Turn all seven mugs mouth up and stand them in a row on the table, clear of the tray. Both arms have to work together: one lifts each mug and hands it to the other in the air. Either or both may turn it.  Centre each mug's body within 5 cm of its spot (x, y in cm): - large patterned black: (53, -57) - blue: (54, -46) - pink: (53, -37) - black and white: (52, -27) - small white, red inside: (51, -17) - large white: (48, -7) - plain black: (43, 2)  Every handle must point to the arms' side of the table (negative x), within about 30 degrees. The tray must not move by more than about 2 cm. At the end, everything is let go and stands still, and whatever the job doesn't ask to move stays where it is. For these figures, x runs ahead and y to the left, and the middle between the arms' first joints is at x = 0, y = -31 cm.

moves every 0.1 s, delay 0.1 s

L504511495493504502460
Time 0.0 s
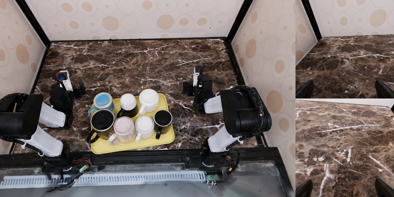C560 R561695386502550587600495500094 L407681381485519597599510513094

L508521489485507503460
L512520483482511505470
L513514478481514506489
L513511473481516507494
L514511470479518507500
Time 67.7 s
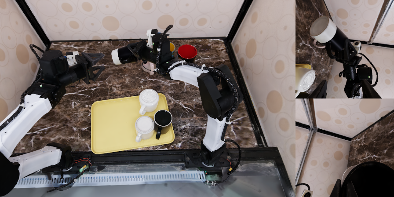C560 R480650405424520562537591517010 L454639373565527571518404521053

R483511508515485453491 L442539500501481542500
R485515507515486451491 L443533500502482541500
R490518508515486450491 L450535498500484536500
R494519510514487449491 L456537498498485531500
R495517513515488451491 L465541497494488524500
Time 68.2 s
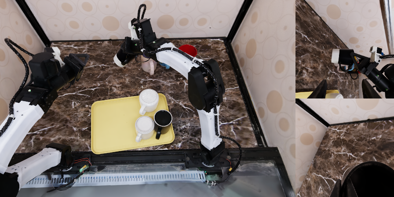C560 R471656410435553554575554538010 L437638374533533588555417511053

R496514516516489454491 L472545496491490518500
R496517515516490461491 L480548497488492512500
R495520515516492467491 L485547497487494508500
R501526509512494475491 L490544496487496505500
R505527506509496482491 L492543496487497503500
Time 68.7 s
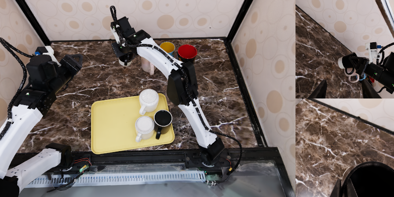C560 R464668416459571557584506554010 L430638374520533592567427511053

R509518505506498489491 L493542496487497502500
R509509507506499495491 L493542496487497502500
R506499508507500499491 L495536496488497502500
R505496509507500501491 L497526497491498501500
R504488509507500502491 L498516498494499500500
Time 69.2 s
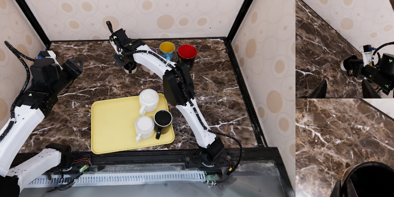C560 R467683414468578554582494557010 L429645373517540590569430518053

R504485507506500502492 L500508498496499499500
R505488503503500501492 L500503499
R506491501
R507496499501500500492 L501498500
R508500497499500499492 L501497501
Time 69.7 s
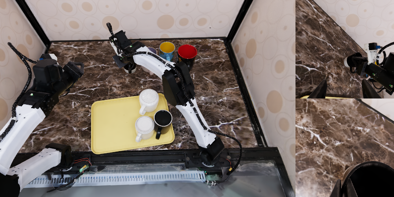C560 R466684415467576556582493557010 L428649373516544588569431522053

R508504496 L501497501
R508508495497501498492 L501497501
R508507495497501498492 L501496501
R508507496497501498492 L501496501
R509507496497500498492 L501496501
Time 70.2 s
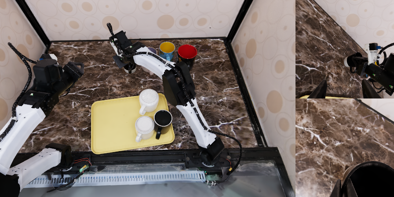C560 R466684415467576556582493557010 L428649373516545588568431523053

R509507496497501498492 L501496501
R509507496497501498492 L500496500
R508507496497500498492 L500496500
R508507496497500498492 L500496500
R506507495497500498492 L501497500
R505507494497500498492 L500498500
R505507494497500498492
R505507494497500498492
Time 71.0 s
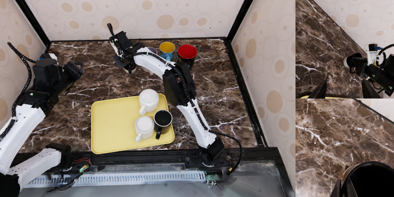C560 R466684415467575557582493557010 L428649373516544588568430522053

R504507495496500498492
R504507496497500498492
R503507496497500498492
R503507496497500498492
R498488502502500502538
R492470508507500506538
R492463509509500507527
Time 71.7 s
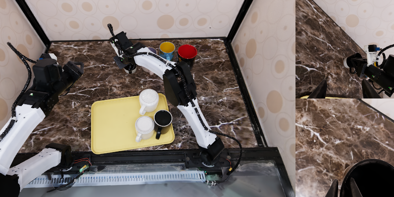C560 R467685413468577555581492558032 L428648373516544588568430522053

R488454514512500510500
R489441512513500511500
R490430511514500512500
R495415502513498509500
R499405494512496506500
R502408473512486497500
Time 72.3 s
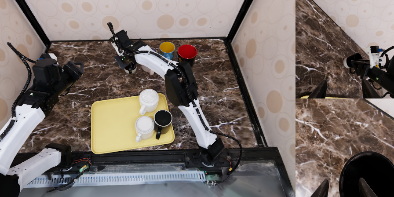C560 R469681411469578554581492558046 L428648373516544588568430522053

R505419454513476488500
R506440437512468481500
R503459427510464477500
R502473428509463475500
R504480431509463474500
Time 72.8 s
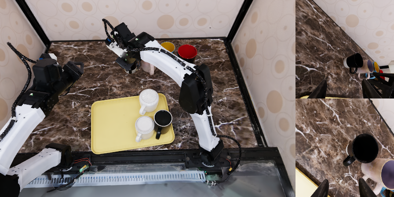C560 R475662388471584546556476579046 L428648373516544588568430522053

R507480434510463475500
R508477434510463476500
R506475435510464478500
R504476435510464479500
R503484436510464479500
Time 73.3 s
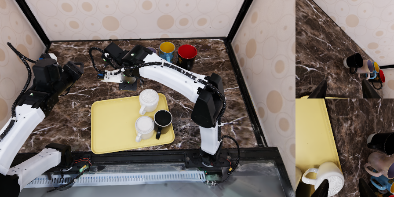C560 R480661360481591536507464593046 L428648373516544588568430522053

R504491437510465478500
R504502438509466479500
R503510439509466479500
R504523441508467480500
R504531442508467481500
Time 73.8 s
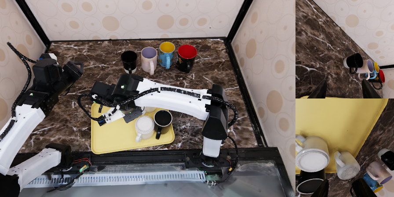C560 R484664327497594534447469579046 L428648373516544588568430522053

R504532452507472484500
R501528460506476488500
R494520474506482494500
R491517482505486496500
R488512490504491499500
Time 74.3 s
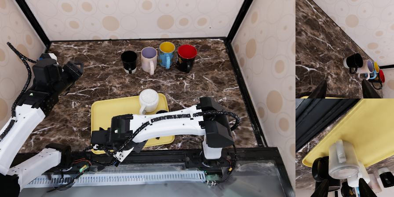C560 R490677307509592538418485556046 L428648373516544588568430522053

R487508495504494501500
R487505499503496502500
R487503500503496503500
R487502501503496503500
R487502501503497503500
R487502501503497503500
R487502500502497504500
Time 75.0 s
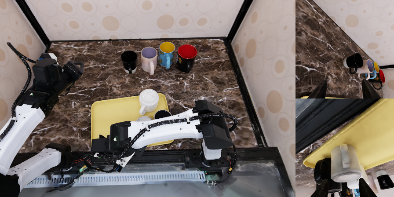C560 R490680305510591540415487552046 L428648373516544588568430522053

R488501500502497503500
R491500500501498503500
R494499500
R496499500
R498498500
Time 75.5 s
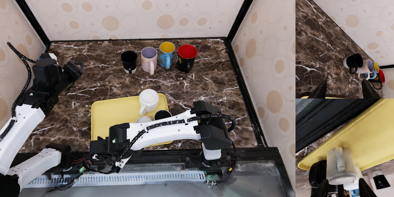C560 R488681305507590542414484549046 L428648373516544588568430522053

R499498500
R499498500
hold
hold
hold
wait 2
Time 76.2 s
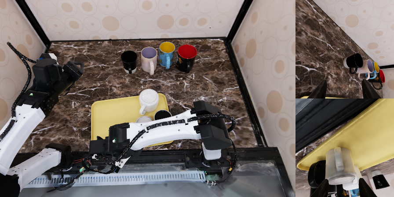C560 R487680305506591542414483549046 L428648373516544588568430522053

hold
R503511501497500494500
R505522503495500489500
R508539506493500486500
R512550508492500485500
R512546508493500490500
R512541505495500494500
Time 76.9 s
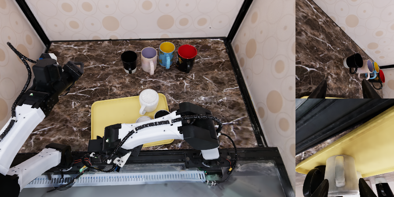C560 R488690308517590539413495549046 L428648373516544588568430522053

R508528501496500498500
R505518500496500499500
R504512499497501499500
R506510499497501498500
R507509498497501497500
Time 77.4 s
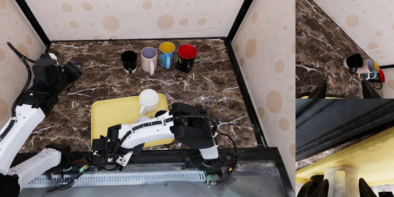C560 R489697309518591538412497548046 L428648373516544588568430522053

R508509498497501497500
R509508498497501497500
R508507499497501497500
R505504499
R502502499
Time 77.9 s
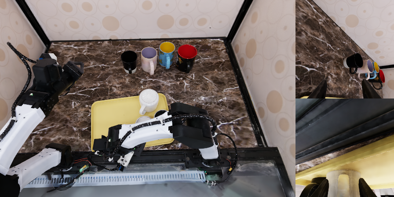C560 R490699309520591536413500549046 L428648373516544588568430522053

hold
hold
hold
hold
R501500500501500500460 L500500500500500500493
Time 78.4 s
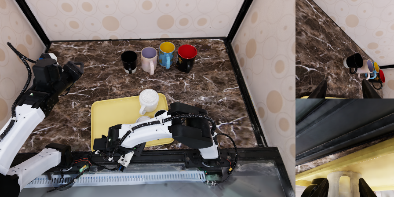C560 R490699309521591535413501549046 L428648373516544588568430522053

R501500500501500500460 L500500500500500500493
R500500500501500500474 L500500500500500500495
R500499501500500500486
R500499501500500500486
R500499501501500500486
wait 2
R503491504503500500490 L505499501500502498500
R506483507506500499490 L509499501500504495500
R504469506508500502490 L514499503499507491500
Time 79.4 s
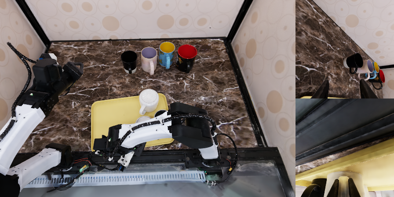C560 R490699309521591535413501549015 L428648373517544588568430522046

R502454506510500504490 L518500505498508487500
R493432505511499512490 L522502507496510483500
R482413504513497519490 L523501509495511481500
R468401510511496530490 L525500510495512479500
R460397516509495538490 L527498511495513477500
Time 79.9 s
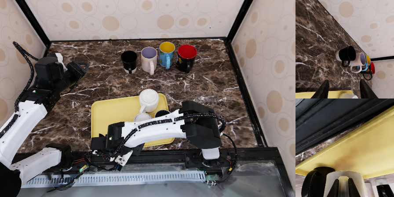C560 R488689308514591538413493549015 L434650375531544584561423518046

R465403535506496544490 L528495511496514476500
R468408550504496549490 L528494512496514476500
R476421567503497550490 L529493511496514476500
R478433570502495550490 L529493511496514475500
R475442567502492549490 L528492511496515475500
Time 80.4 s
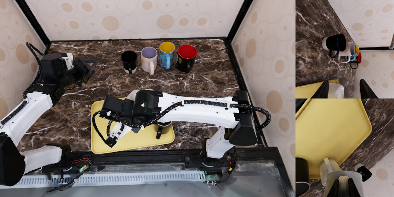C560 R481659323468586539428451549015 L445654380556538573540410516046

R469441564503489551490 L527492511496515475500
R466433565506488555490 L526494510495514476500
R466423567509487559490 L526494509495514477500
R473422573512489558490 L524497508495513479500
R479423578514491556490 L523500507494513480500
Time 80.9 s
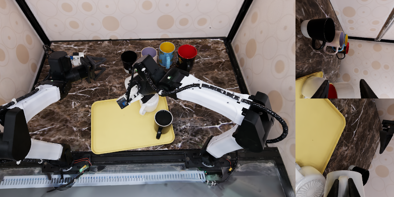C560 R483658349440573532452435559015 L453655384574526562519404518046

R481434570514491549490 L520501505494511483500
R483444559514491542490 L517501503495510486500
R483445540514491534490 L514499501496508490500
R482442527516491529490 L512499500497507492500
R483438516518492524490 L509499500497505494500
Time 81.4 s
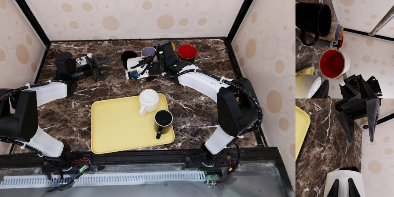C560 R484659377417546532485426566015 L459659388584515552503403523046

R485437511519494521490 L506499500497504496500
R487439507519494518490 L505499500497503497500
R489442507518495516490 L504500500498502498500
R490446506517496514490 L504500500498502498500
R491447506517496514490 L504501500497502499500
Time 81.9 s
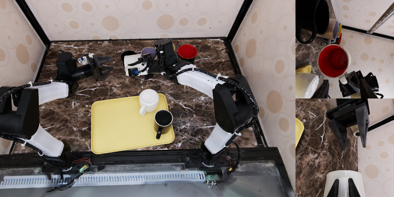C560 R482657379413538530489425565015 L460658388585512550500403523046

R491447506517497513490 L503501500497501499500
R492449507517497513490 L502500501
R493453507516498511490
R495456507515499510490
R496462507514500508490
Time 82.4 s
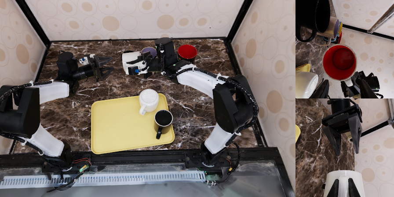C560 R480653379410533529491423563015 L461659388586512549499403525046

R498471505511500506490
R499479503508501504490
R500486502506501503490
R500492501504501502490
R500497501
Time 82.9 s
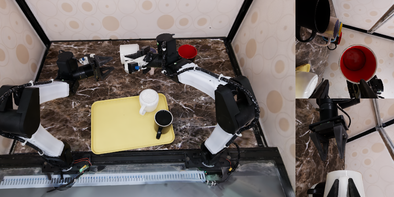C560 R479644380408523531497416554015 L461659388586513549499403526046

R501502501
R501505500
R501505500
R501505500
R501505500
R501505500
R501505500
R501505500
R501505500
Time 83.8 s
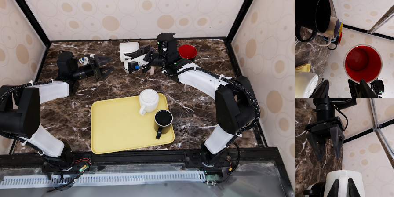C560 R479643381408522532498415552015 L461659388586513549499403526046

R500504499
R500504499
R500503499
R500502500
hold
hold
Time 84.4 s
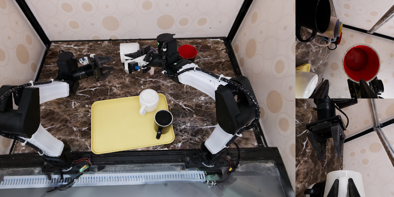C560 R479644381408522532498415553015 L461659388586513549499403526046

L511501506501501500508
L523504512501501500508
L531506517501500500505
L532507520
L526504521501497500500
L522502521501497499500
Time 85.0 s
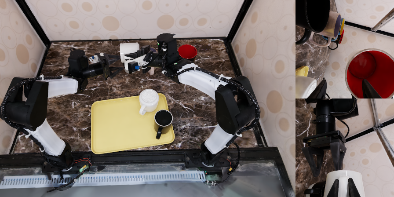C560 R479644381408522532498415553015 L472661392588514545502404527053

L513500516501497499500
L506500511501497499500
L500499507501497499500
L499498506501497499500
L499498505
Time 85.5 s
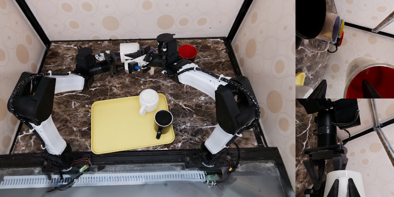C560 R479644381408522532498415553015 L477662396588514546502404526053

L499499504
L499499504
L499499504
L500499503
L500499502
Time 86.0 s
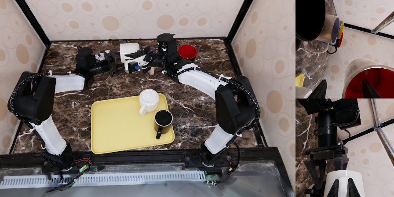C560 R479644381408522532498415553015 L477662396587514547501403526053

hold
hold
hold
hold
hold
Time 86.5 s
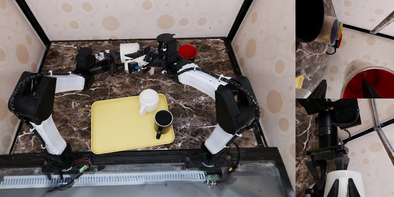C560 R479644381408523532498415553015 L477662397587513548500403525053

L500501500500500500460
L500500500500500500460
L500500500500500500474
L500500500500500500494
hold
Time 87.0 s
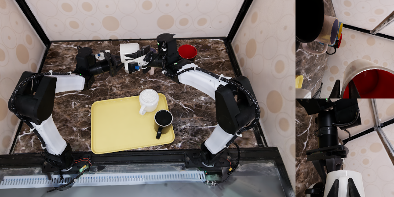C560 R479644381408523532497415553015 L477662397587513548500403526012

hold
hold
R501514495494499497540 L500491500504501500489
R501529491490497494540 L500481501506501498489
R511531484489498491529 L497485501506502500490
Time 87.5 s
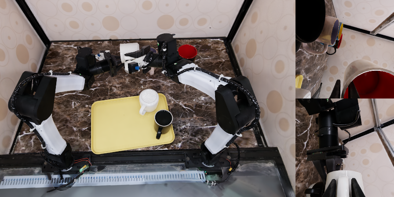C560 R479644381408523532497415552039 L477662397587514548500404527011

R520533477487499489500 L494487502505503501490
R533536467488501482500 L485490507506504507490
R542541461488503476500 L477491511508505511490
R537553458489503465500 L468491515511505516490
R530566457489503456500 L464493514512507520490
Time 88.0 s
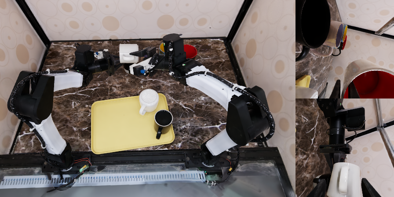C560 R487642373411531533490415551054 L473664400586521547509404525010

R524577457488503448500 L464495510513509525490
R521576454489502444500 L464495508514511529490
R525570455491503442500 L459496509515511533490
R530569457493503440500 L454499511515511537490
R534571458493504439500 L448501516515509541490
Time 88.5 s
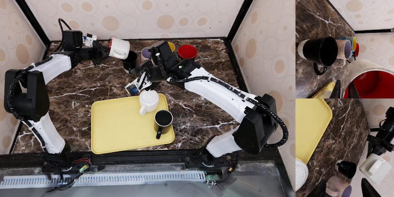C560 R488652359435568535452428550054 L458660409578541547544410506010

R538570458493504437500 L445501519516508544490
R536564459495504438500 L447505519514508546490
R534557461496503440500 L449508519512507548490
R532549466497503446500 L461520518506507548490
R533543470498502451500 L471529516502506547490
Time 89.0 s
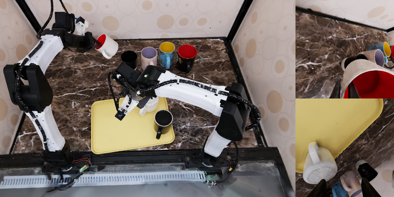C560 R486667344480591535420464549054 L440661420551568553584448485010

R534534477498502459500 L487537514499505542490
R534528481498502465500 L503541511497505537490
R534522486498502471500 L511537508498504527490
R533518489498501475500 L510530508499503519491
R533516491497500477500 L502520505501500511491
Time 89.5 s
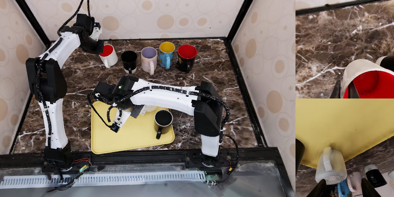C560 R484674339504593537414484549054 L441680426518586547597492476010

R532515492497500479500 L499513506502498506491
R531515492497500480500 L496507505503497503491
R530516492497500480500 L497508502502498501491
R530516491496499480500 L497510499
R528514491496499481500 L498508498499498500491
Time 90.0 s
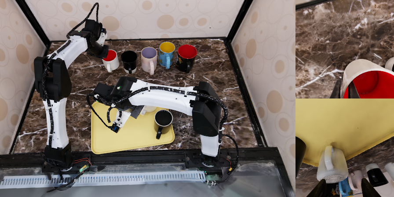C560 R486675339508592538414486550054 L442687426511588546597500475010

R525509492496499485500 L498506499
R522504493497500489500 L498505499499498500491
R518502494497500492500 L498506497
R514502495498500493500 L497508496498499500491
R509501496498500496500 L498509495
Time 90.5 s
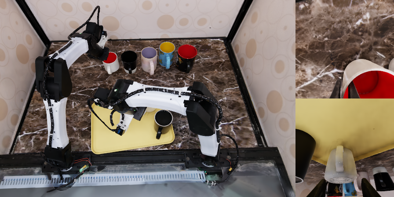C560 R490678338517592536413497550054 L442690426511589544597501475010

R505500498 L499509496498499500491
R502501499 L499507496
L499507495
L498507495
L498507495
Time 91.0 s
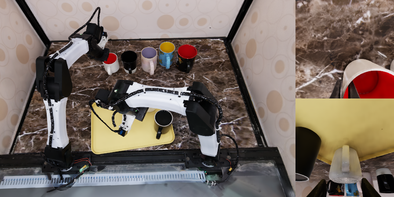C560 R493678337522591535413501550054 L442691426511589544597501475010

L499507495
L498507495
L499507495
L499507495
L498507495
L498507495
L499507495
L499507495
L499507495
L499507495
L499507495
L498507495
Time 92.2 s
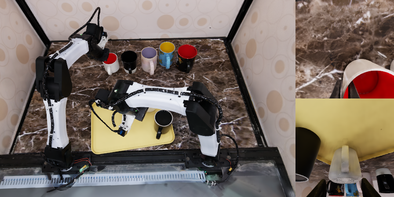C560 R492678337521591535413501550054 L442691426511589545597501475010

L498507495
R501512503500500500492 L499505496
R503525506500500500492 L499504497499500500491
R505540510501499500495 L500502499
R503549515 L500500500
R499544516502499503500
R495537516502498503500
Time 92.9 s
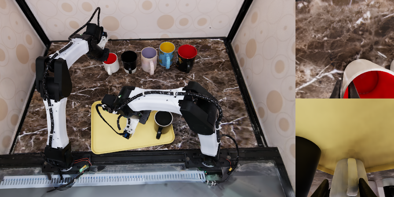C560 R496691338523591534414504550046 L442691426511589545597501475010

R492525512502498503500
R493519509
R495512505
R497509504
R500509503
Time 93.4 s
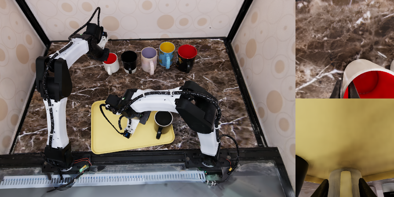C560 R495697341518592535413498550046 L442691426511589544597501475010

R501509502500499497500
R502509502499499496500
R502509502499499496500
R502507502500499497500
R501502502
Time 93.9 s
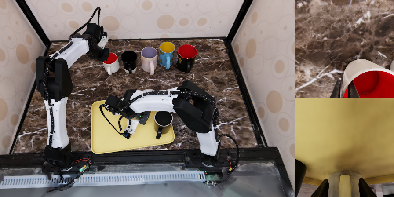C560 R495699341520592535413500549046 L442691426511589544597501475010

R500499502
R500498501
R500498501
hold
hold
hold
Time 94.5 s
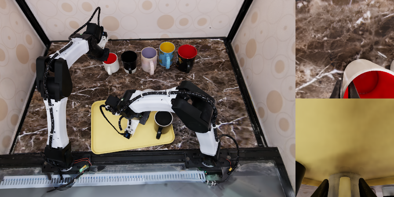C560 R495699341520591535413501548046 L442691426511589544597501475010

hold
hold
R500499500500500500460 L500501498500500500537
R500499500500501500460 L500502497499500500537
R500499500500501500475 L500502497499500500526
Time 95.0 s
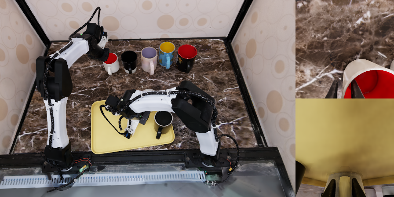C560 R495699342520591536413500548021 L442691426511589544597501475032

R500499500500500500486 L500502497
R502491503503500500486 L500496497501500500500
R503482507506500500486 L500490498
R498469508508500504490 L500478497503500500500
R493457507509499509490 L500465496505500499500
R482437514510498522490 L503447488502499495500
